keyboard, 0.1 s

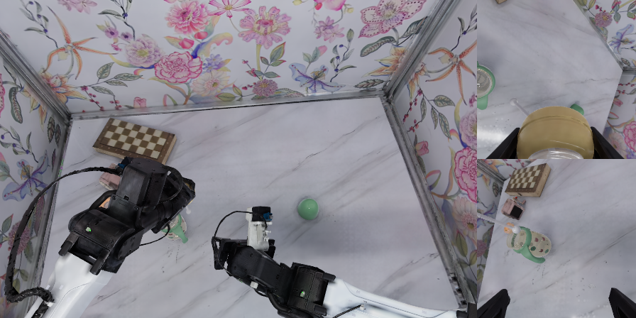R -29 730 178, -50 62 61, 83 54 13, 91. L -138 629 256, 26 77 58, 67 -58 46, 60. Camera 902, -2 88 47, 100 2 0

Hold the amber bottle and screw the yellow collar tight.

R> a7 f7 s2 i1 l1 z2 L> a5 r2 w3 k1 q1 j1 x4
